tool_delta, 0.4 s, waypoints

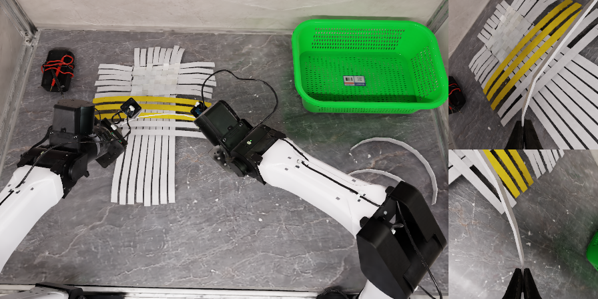R 26 750 350, -5 84 54, 70 -36 62, 1. L -239 740 370, 15 75 64, 67 40 -62, 1. Camera 859, 1 92 40, 100 -1 0

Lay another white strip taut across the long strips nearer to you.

R587482529472520472499 L449424515520521530499
